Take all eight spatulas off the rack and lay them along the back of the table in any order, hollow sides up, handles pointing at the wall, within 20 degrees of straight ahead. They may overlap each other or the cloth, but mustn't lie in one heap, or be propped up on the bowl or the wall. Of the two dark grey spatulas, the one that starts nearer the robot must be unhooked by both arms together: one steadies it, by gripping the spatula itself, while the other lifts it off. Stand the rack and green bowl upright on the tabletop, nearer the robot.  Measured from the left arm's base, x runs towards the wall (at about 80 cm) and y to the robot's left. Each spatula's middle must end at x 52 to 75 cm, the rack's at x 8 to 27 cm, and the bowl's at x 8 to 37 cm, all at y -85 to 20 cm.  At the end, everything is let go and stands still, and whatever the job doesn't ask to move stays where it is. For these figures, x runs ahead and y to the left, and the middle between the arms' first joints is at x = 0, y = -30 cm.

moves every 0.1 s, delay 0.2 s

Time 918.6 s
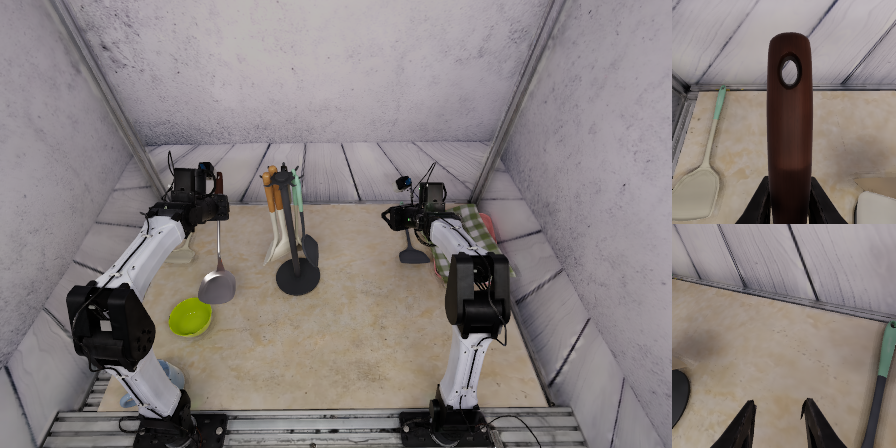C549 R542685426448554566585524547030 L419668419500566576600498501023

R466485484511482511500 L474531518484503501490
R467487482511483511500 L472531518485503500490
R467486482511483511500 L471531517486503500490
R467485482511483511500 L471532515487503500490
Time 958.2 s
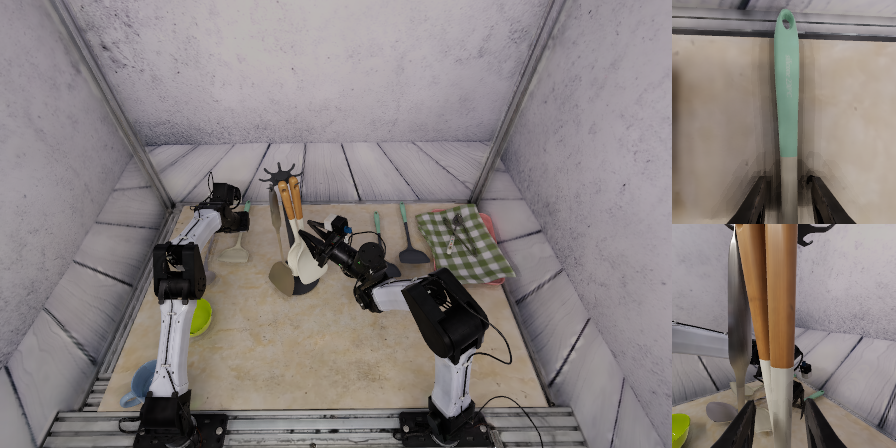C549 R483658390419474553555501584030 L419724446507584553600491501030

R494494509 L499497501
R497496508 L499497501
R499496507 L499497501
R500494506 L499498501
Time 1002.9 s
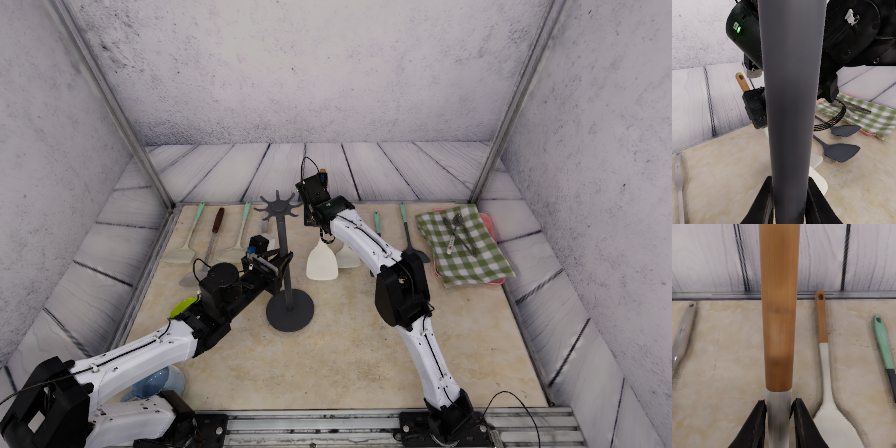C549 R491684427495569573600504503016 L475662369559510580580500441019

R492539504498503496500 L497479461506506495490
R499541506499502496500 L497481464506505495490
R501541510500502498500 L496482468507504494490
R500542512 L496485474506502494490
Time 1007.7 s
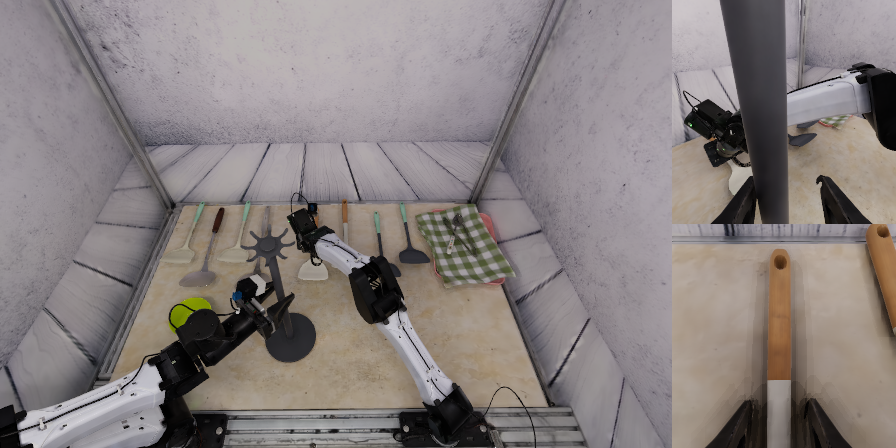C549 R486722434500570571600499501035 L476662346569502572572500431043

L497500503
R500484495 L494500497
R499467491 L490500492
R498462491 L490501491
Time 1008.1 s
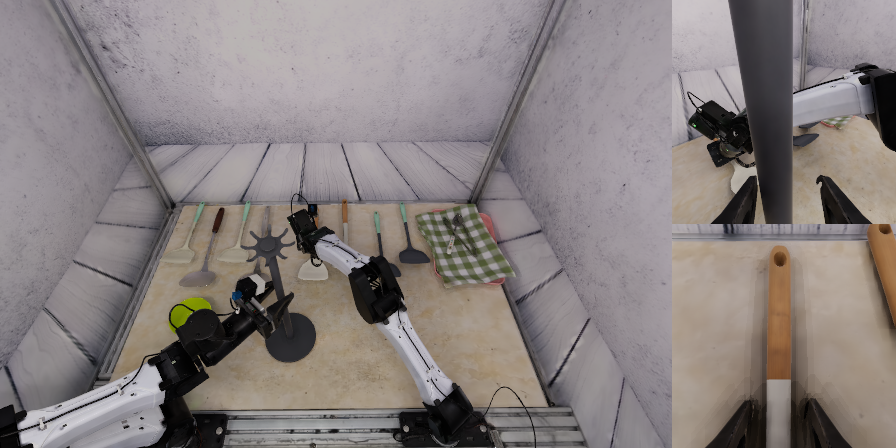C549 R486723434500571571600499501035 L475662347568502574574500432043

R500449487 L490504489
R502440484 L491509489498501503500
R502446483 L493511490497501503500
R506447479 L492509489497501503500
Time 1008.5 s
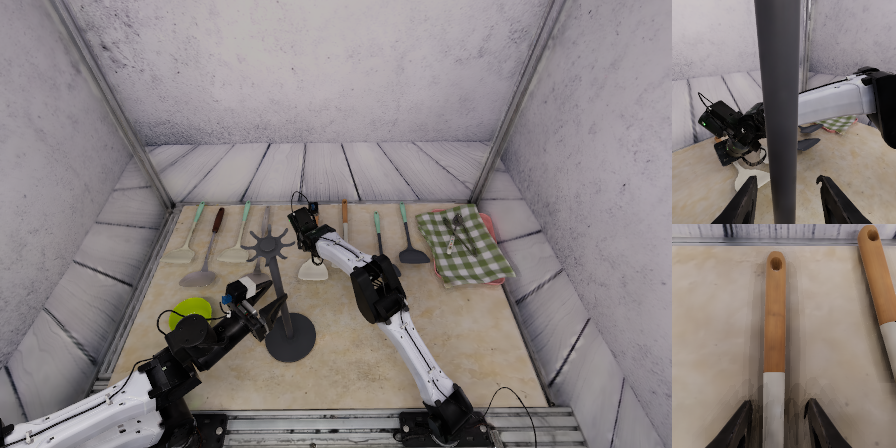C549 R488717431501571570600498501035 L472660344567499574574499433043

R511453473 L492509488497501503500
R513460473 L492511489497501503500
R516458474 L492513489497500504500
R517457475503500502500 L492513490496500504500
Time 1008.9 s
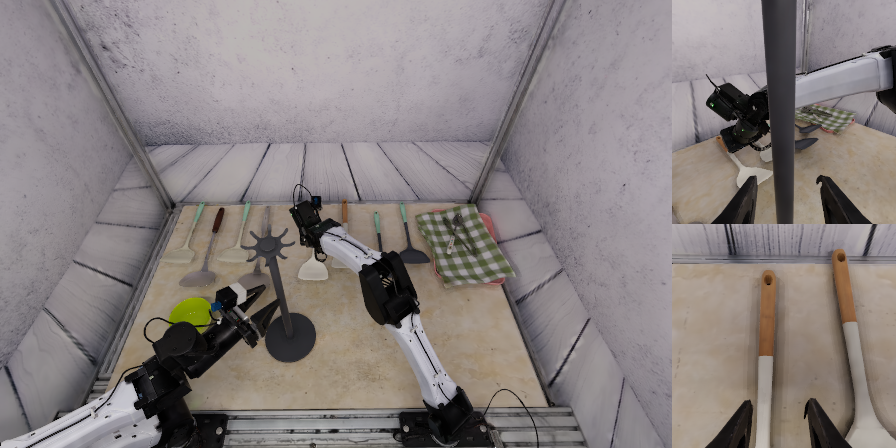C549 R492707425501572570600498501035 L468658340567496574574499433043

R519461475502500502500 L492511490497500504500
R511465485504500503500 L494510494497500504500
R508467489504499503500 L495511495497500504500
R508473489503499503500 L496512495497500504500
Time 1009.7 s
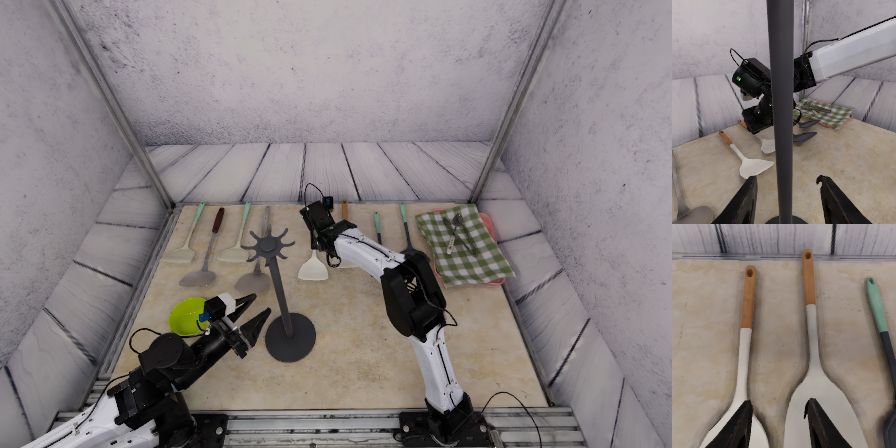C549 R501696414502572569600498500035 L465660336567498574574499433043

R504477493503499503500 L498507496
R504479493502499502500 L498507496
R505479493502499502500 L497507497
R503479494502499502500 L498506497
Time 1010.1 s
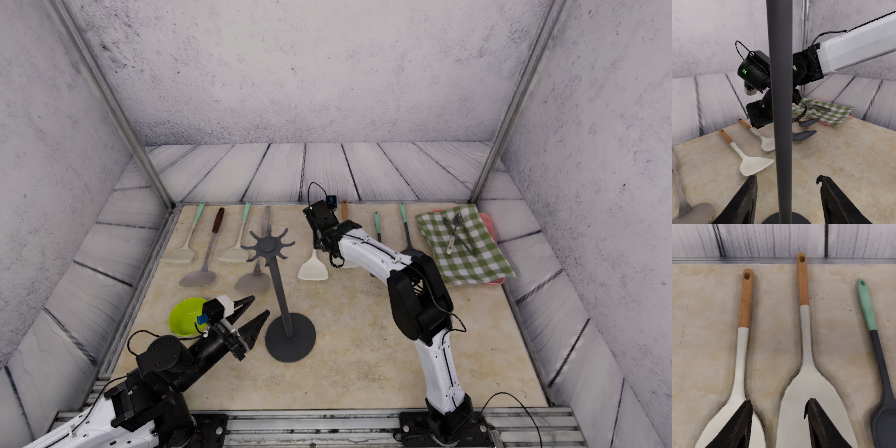C549 R502694412501571570600498500035 L464660335567498574574499433043

R503481494502499502500 L499506498
R501483496502499502500 L500506498498501502500
R501485496 L500505498
R500485497 L500505498
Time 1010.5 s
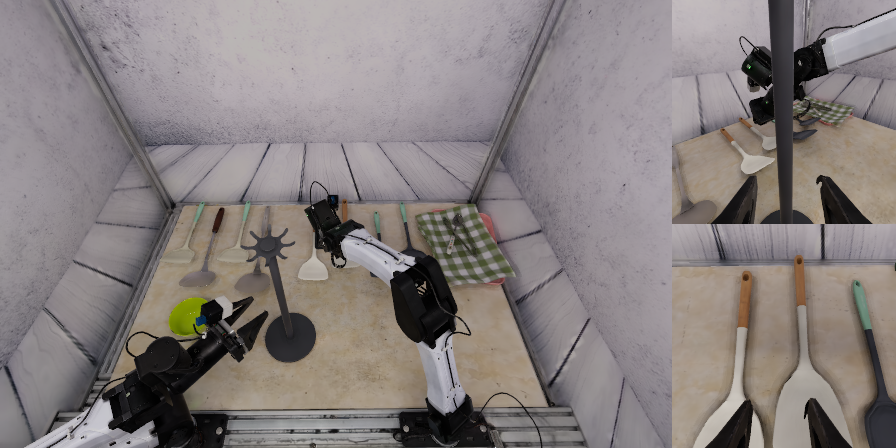C549 R503692412501571570600499500035 L463660335567499574574499433043

R500484497 L500504499
R500485498 L500502499
R499490498
R499497498
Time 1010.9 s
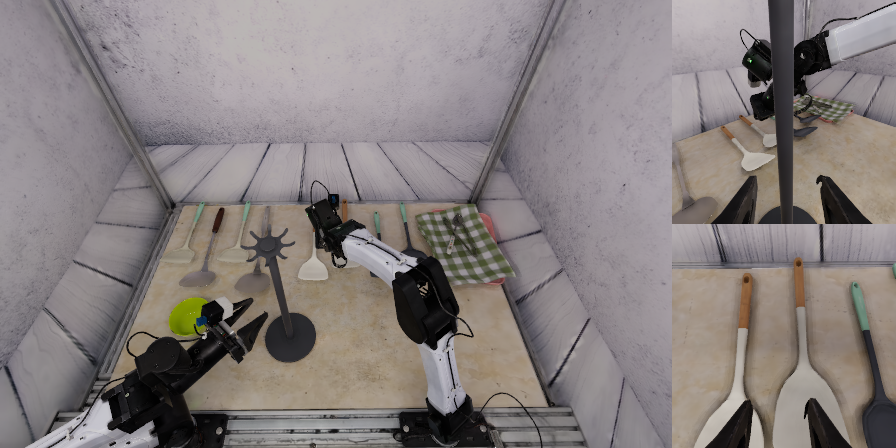C549 R503689411500570572600500500035 L463661334567501574574500433043

R499503499
R499504499
R499504499
R499503499
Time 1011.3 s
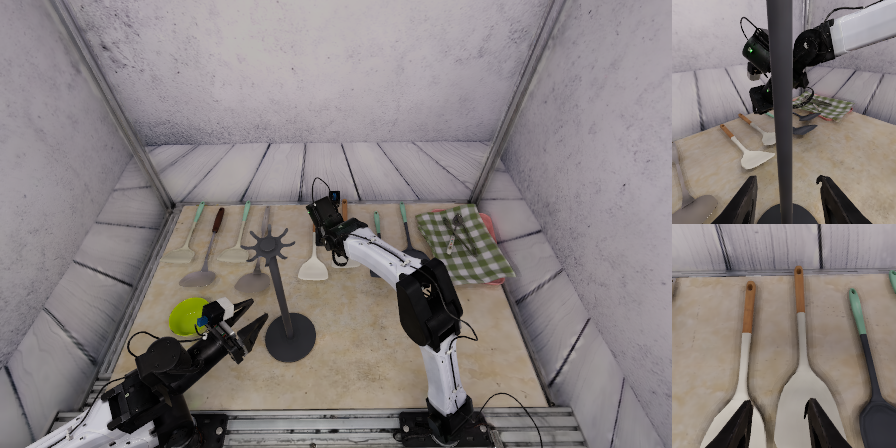C549 R503688411499569572600501500035 L463662334567501574574500433043

R500503500
R499503500
R499502501
R500502500
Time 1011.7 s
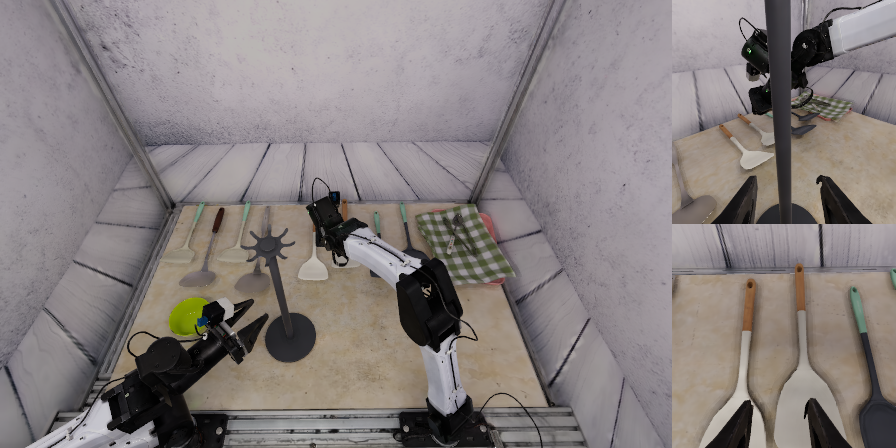C549 R503688411499570572600500501035 L463662334567501574574500433043

R499502500
R499502501
R499502501
hold
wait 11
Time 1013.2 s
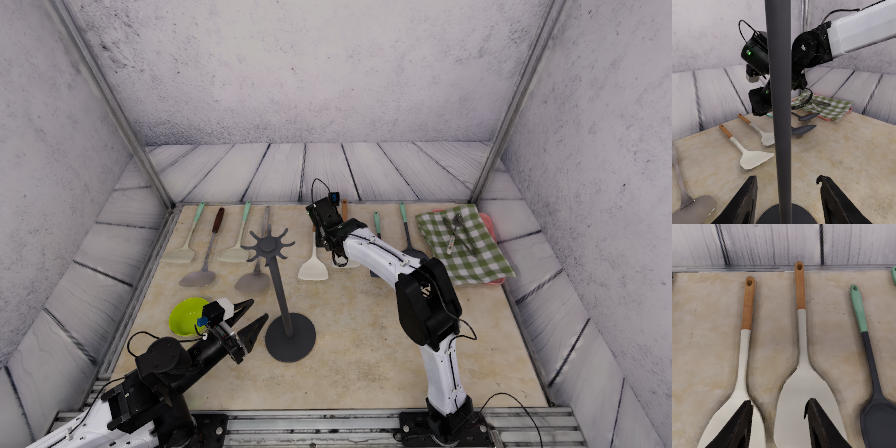C549 R503689411500570571600500501035 L463662334567501574574500433043

hold
hold
hold
hold
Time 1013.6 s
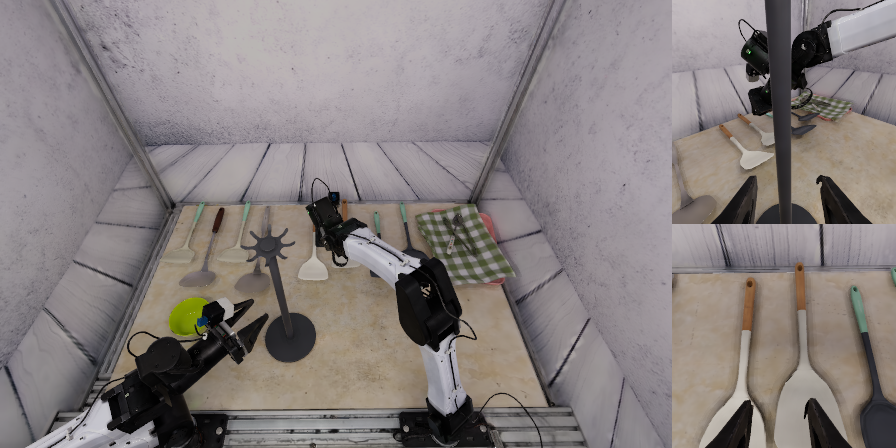C549 R503688411499570572600500501035 L463662334567501574574500433043

done
